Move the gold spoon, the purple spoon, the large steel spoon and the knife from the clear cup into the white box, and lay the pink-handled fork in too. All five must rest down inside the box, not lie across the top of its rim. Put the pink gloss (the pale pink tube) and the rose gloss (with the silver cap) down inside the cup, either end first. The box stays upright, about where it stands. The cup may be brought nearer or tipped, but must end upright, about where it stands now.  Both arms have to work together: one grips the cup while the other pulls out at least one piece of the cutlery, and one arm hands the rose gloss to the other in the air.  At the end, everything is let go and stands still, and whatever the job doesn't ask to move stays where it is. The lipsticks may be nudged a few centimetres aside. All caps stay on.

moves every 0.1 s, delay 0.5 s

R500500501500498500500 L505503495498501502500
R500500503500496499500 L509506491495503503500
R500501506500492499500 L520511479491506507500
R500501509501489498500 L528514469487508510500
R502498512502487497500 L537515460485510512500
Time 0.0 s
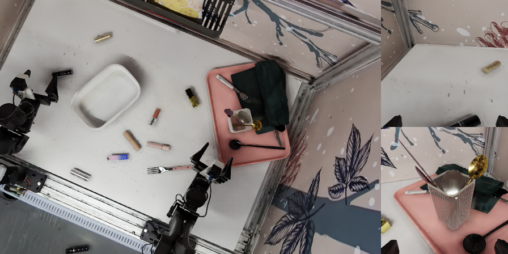C585 R520745252550514585585509449089 L365757325518518597598501482089

R502494514503485495500 L538518456483511515500
R503491515504484495500 L541515458484511515500
R503492514504484495500 L542510460485511514500
R504494514503484495500 L545509461486513512466
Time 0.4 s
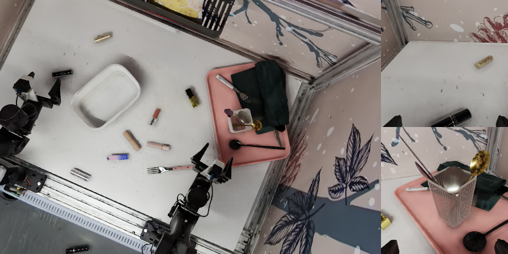C585 R521748252547517587587509451089 L371757321523522595597502476089

R503496513503485495500 L546508461486514511466
R504497512502485495500 L548509461486516511482
R504498511502485496500 L552510461486518511500
R505498511502485496500 L553512460485519512500
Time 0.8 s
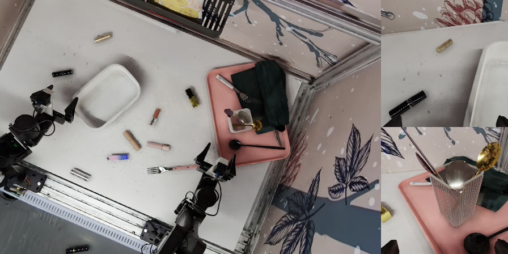C585 R523750254538518591591509460089 L388758307537535586590508457089

R504501511501485496500 L554513458484521512500
R503504510500485497500 L554511457484521511500
R503506509499486498500 L554511456484522511500
R504507508499486499500 L553512454484522512500
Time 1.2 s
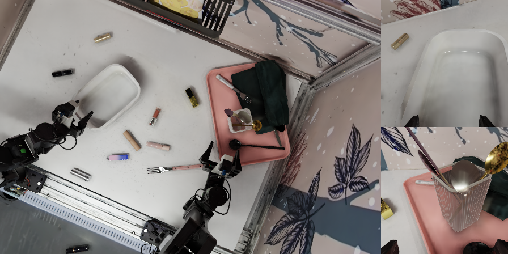C585 R527752257526517595596508472089 L409758292551550570577510437056

R504508508499486499500 L552512454484522513500
R504509507499486499500 L551513453485522513500
R504510507498486499500 L550513453485522513500
R503510507498486499500 L549515454487520512500
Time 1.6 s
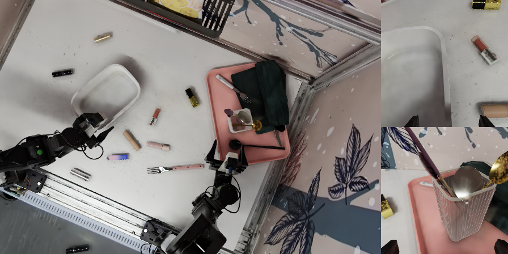C585 R530752259517515597598506482089 L426760281558562553562508422056

R504510507498486500500 L549516456489518511500
R504511506498486500500 L548519457491515510500
R504512505498486501500 L548521458492513509500
R503512505498486501500 L546523459493511509500
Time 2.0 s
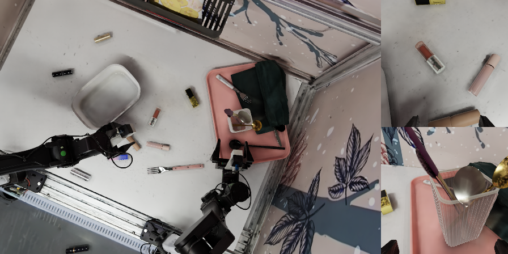C585 R534754262506515599600504494089 L448762266561574528541500409056

R502512505498486501500 L545524459494510509500
R502511504498487501500 L539524465495508508500
R503511504498488501500 L534525470495507507500
R504508503499492501500 L523521481497504505500
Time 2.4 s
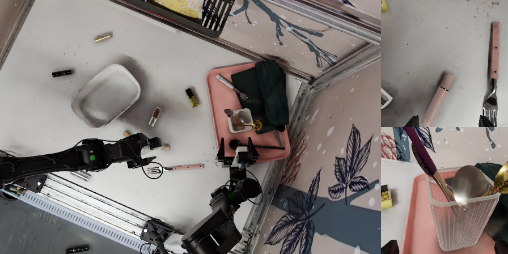C585 R537756264495516599600502505089 L467766253560580511526493404056

R505505503499495501500 L517517490498502503500
R502504501499496501500 L506512495499501503500
R501502501500497501500 L502507496
R500503500 L499506496
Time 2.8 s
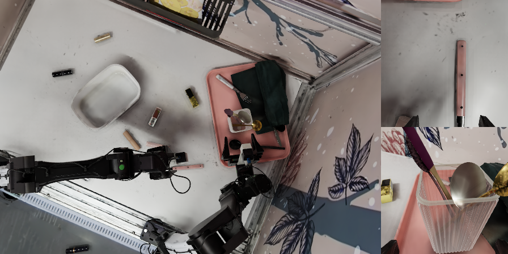C585 R540758266486517598599501514089 L482771243558582503517491402056

R499504499 L499506496
R499503499 L499506496
R499502499 L499506496
L499506496
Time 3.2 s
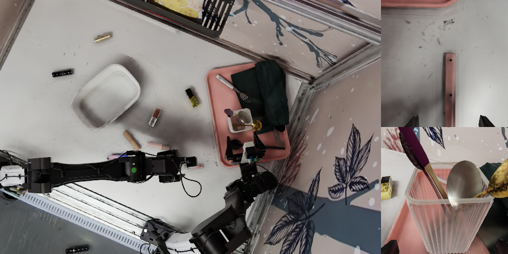C585 R542758267483517597598500518089 L488774240557582500515490402056

L499505496
L499504497
hold
hold
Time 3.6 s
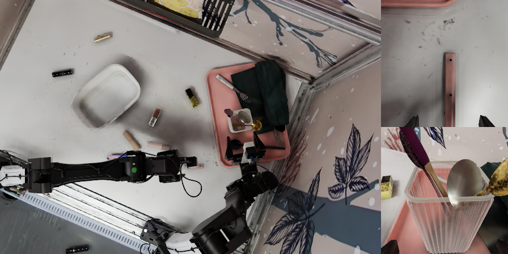C585 R542759267482517597598501518089 L488774240557582500515490402056

hold
hold
hold
hold
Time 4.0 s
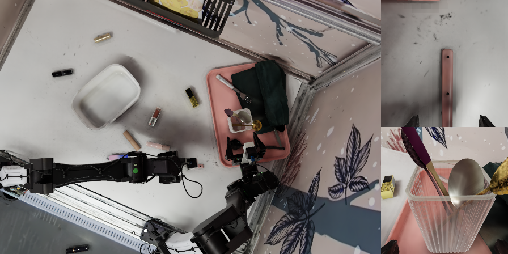C585 R542759267480517597598501520089 L487776239555584499514490402056

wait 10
R501501502 L502501501
R502502504 L502503500500501499500
R502504508 L505509500
R502505512 L507515499
R501504516 L508520499
R499502519 L508520499
R497500518 L507514499
R497499516 L506506499
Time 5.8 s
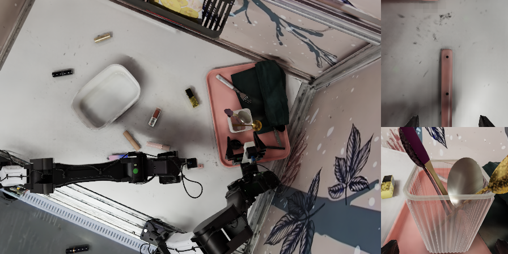C585 R542760267480517597598501520089 L488776239556583499515489402056

R498500514 L505502499
R499500513 L505501499
R498500513 L504503499
R497500512 L503503499
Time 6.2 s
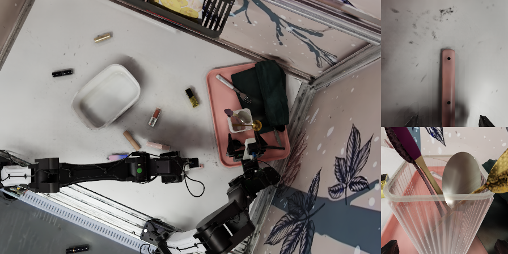C585 R543762271480517596598502520089 L489782239554584499515489402056

R495500511 L502504499
R496499509 L502504499
R497498507 L502504498
R499497505 L501503499
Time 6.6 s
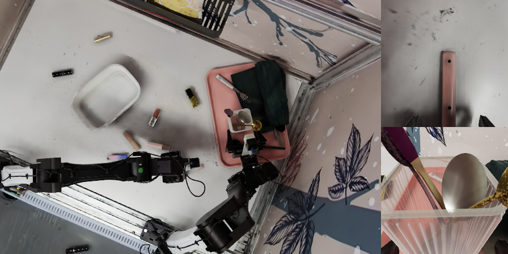C585 R542763274480518596598502520089 L490782239555583499515489402056

R499498505 L501502499
R499498504
R499498504
R499498504
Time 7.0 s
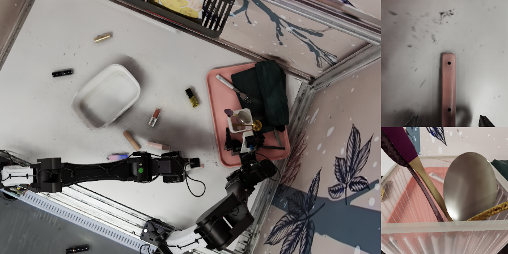C585 R542763276480518596598502520089 L490782239556583499514489402056

R499498503
hold
hold
hold
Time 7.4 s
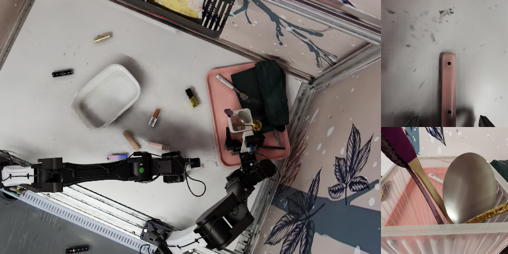C585 R542763276481517597598502519089 L490783239556583499514489402056

hold
R499500500500499500460 L500501499500501500465
R499499500500499500460 L501503499500501500465
R499498500500499500460 L501505500500501500481
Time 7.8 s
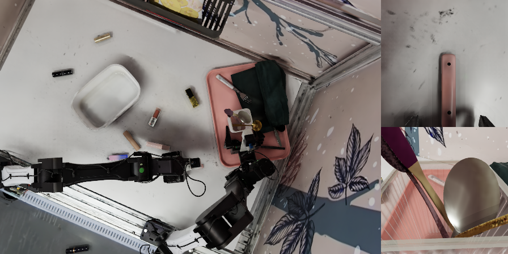C585 R541763277481517597598501519089 L491783239556583499514489402056

R498498499500500500460 L500506500
R498495499499500500460 L499504500500501500480
R498491499499500501460 L498504500500500500480
R497481498498499502490 L496500500500500502489
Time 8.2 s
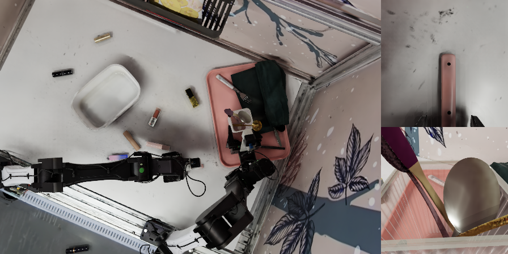C585 R541763277481517597598501519069 L491783239556583499514489402030

R497471498498499503490 L494497500500500503489
R494459500500498499490 L490488504500499503489
R492448502504496493490 L488477507501499503490
R484443506510492483490 L481468519501496502490
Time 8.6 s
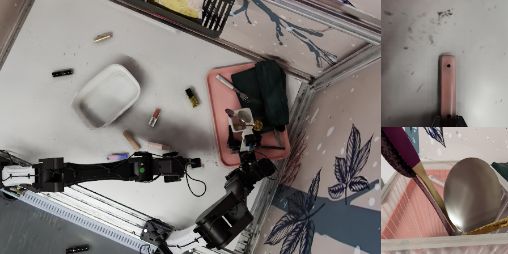C585 R541763277481517597598501519067 L491784239556583498514488402012

R476444508515488474490 L473460530501493501490
R467450509519484468490 L462456544502489500490
R460455507521481464490 L458455558503485498490
R456457505522479463490 L454459564503481498490
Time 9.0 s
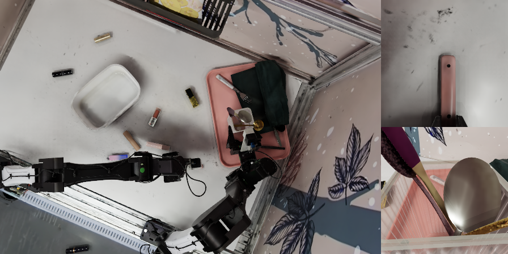C585 R541758277480520596598506519067 L491784239556583498514488402012

R455456503523479462490 L454465565504478498490
R455457502524479462490 L452469562504475500490
R454460500524479462490 L450472560505473501490
R456467500522480465490 L448472560505472501490
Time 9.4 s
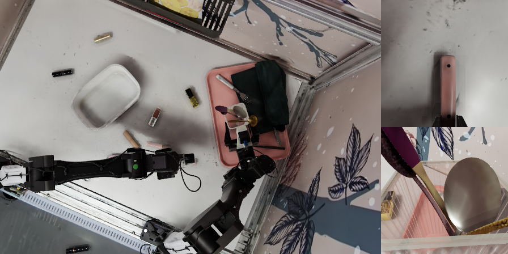C585 R533750280474516595594484529067 L480778246552586501520489403012

R458474499520482468490 L445473560505472502490
R467479498516486476490 L443473560505471503490
R475482496512489484490 L441474559504471503490
R485483495508493491490 L438477557504471504490
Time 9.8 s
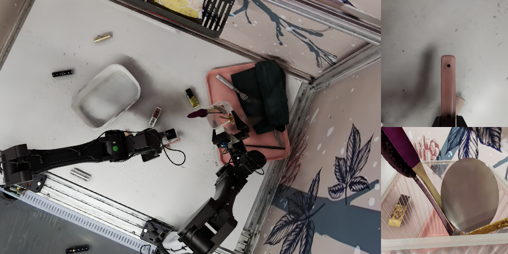C585 R520745282460511591578452540067 L467772264549586513540492409012

R490482494505496496490 L436479555504471505490
R492483494504497498490 L435481554504470505490
R493483494504497499490 L434482553504470506490
R493482495504497498490 L439487548504472505490
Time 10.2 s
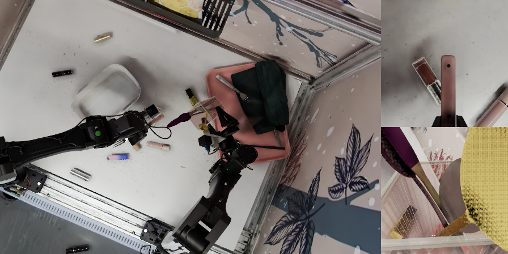C585 R510743283450510586558430542067 L453766282542586528562496421012

R493481495504497498490 L444490543504474504490
R493481495504497498490 L460499531505481502490
R494483496504497499490 L472507522505486500490
R496489497502498499490 L484519514505492498490
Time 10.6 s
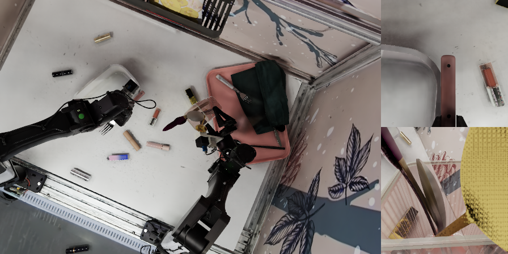C585 R509744283449510585556429542067 L438762299530587540580499441012

R498497498 L492526511505495497490
L493530510504495497490
R500502500 L493533509503496498490
R500502500 L489530505501496501490
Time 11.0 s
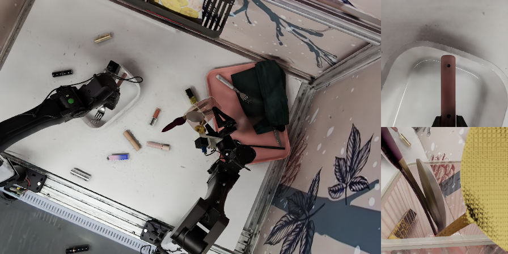C585 R508740282448508585555427541067 L426764309519587546590503457012

L485524502500496503490
L486512502500496503490
L487505503501496502490
L488503504501496502490
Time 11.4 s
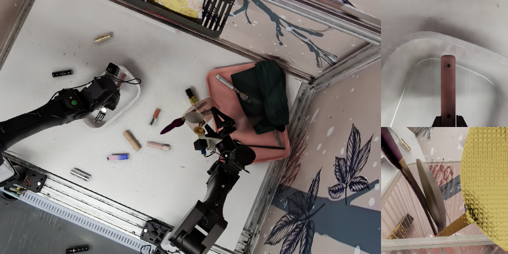C585 R508739281447508584554426541067 L426772310521585548590502457012

L487504503501496502490
L486504503500496503490
L486504503500496503490
L488503503500496503490
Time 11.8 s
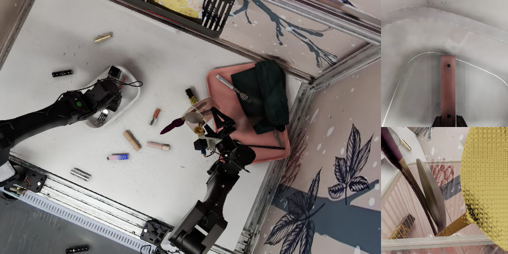C585 R508739281447508584554427541067 L425779310520586547590502457012

L490502501500497502490
L494500500
L496499499
L499497500
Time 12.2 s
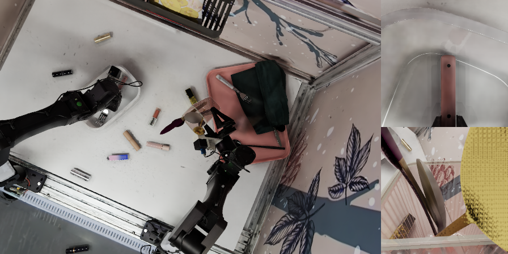C585 R508739281447508584554427541067 L425779310520586548591502458012

L500497500
L501496500
L501496500
L501496500
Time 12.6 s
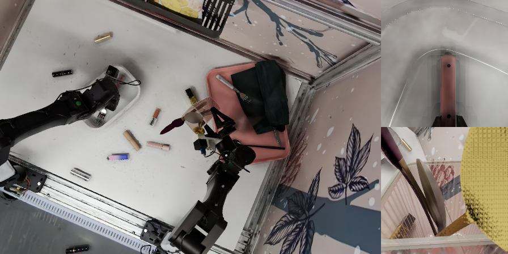C585 R508739281447508584554427541067 L422780310517586548592504460012

L501496501
L501496501
L502496501
L501496501
L501496501
L501497500
L501498500
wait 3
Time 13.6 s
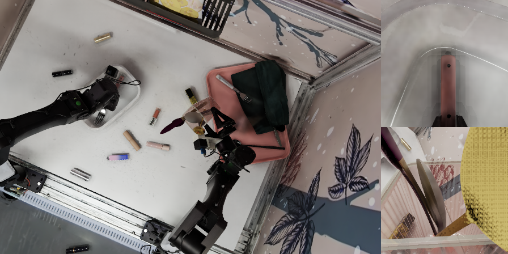C585 R508739281447508584554427541067 L422780310516586548592504461012

L501501500500500500517
L501501500500500500517
L501501500500500500514
hold
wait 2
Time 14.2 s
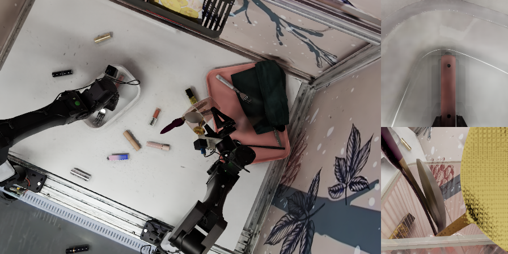C585 R508739281447508584554427541067 L422779310517586548592504461013

L499495498499500501500
L497489497499500502500
L500477490493501501500
L504465485489503498500
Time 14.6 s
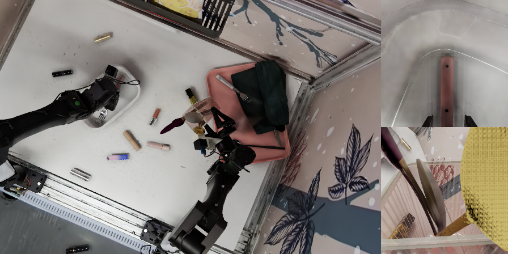C585 R508739281447508584554427541067 L422779310517586548592504461028

L516458475480505492500
L523460466471506487500
L529468459464507485520
L531475455460508483520
L532482453458509484511
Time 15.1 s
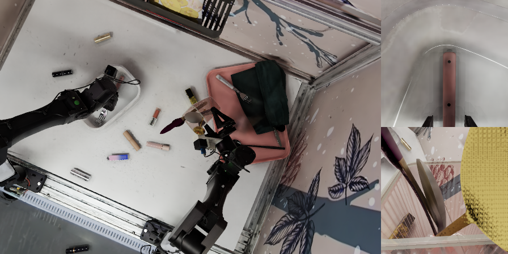C585 R508739281447508584554427541067 L421777309515588546592505460028

L533488453456510485500
L533489454456510485500
L533484456457510484500
L533479458458509484500
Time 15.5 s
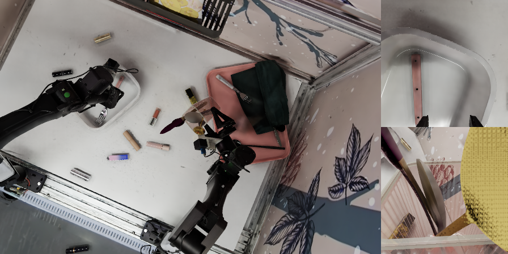C585 R508739281447508584554427541067 L433758302535591524587478456047

L534475460458509483500
L533474462458510483500
L532475463458510483500
L533474464458511483500
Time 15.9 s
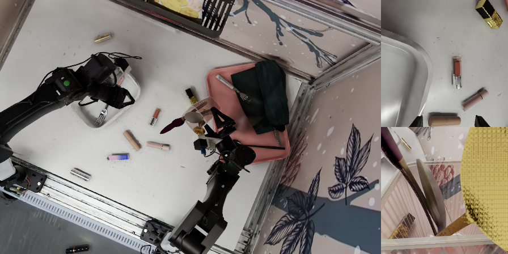C585 R508739281447508584554427541067 L445750291551585489577449462048

L533472465458511482500
L535473468462511483500
L536475468466511483500
L538483470476509485500
